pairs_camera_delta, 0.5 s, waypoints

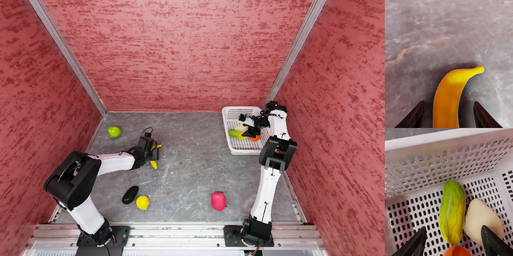R 314 11 909, -50 31 81, 25 -84 47, 66. L -237 141 884, 1 0 100, 100 1 -1, 57. Camera 800, 1 -63 -77

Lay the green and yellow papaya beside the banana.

R: position x=-19 y=+22 z=+32 rotation rx=+8.7 ry=+3.1 rz=+2.5 grip=-1 | L: position x=-3 y=-22 z=-28 rotation rx=-0.6 ry=-0.3 rz=+0.1 grip=+1
